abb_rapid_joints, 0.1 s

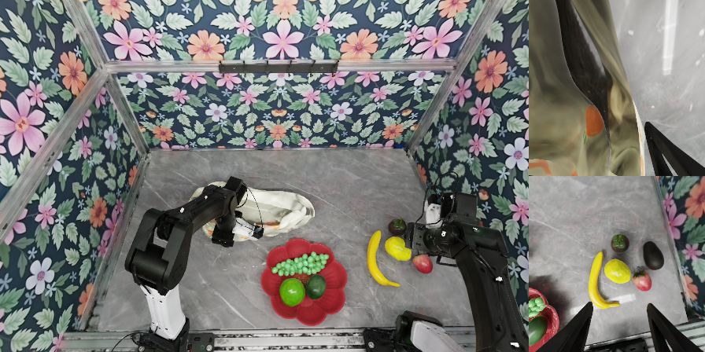R joints -15 56 54 -60 -1 0, 226 -366 174, 44 -11 -89, -26 -97 0, 69. L joints -22 106 70 -50 -1 81, 320 181 37, 7 1 -100, -97 23 -6, 70. Camera -115 69 882, 63 -1 -78, -2 -100 0
T_ROB_R: MoveAbsJ [-15.0,56.3,54.0,-60.4,-1.4,-0.3], vmax, fine, tool0;
T_ROB_R: g_MoveTo 68.9;
T_ROB_L: MoveAbsJ [-21.7,105.8,70.0,-50.2,-1.4,81.0], vmax, fine, tool0;
T_ROB_L: g_MoveTo 69.8;

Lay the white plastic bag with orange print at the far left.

T_ROB_R: g_MoveTo 69.5;
T_ROB_L: MoveAbsJ [-21.8,106.3,68.9,-47.1,-0.7,81.4], vmax, fine, tool0;
T_ROB_L: g_MoveTo 70.5;
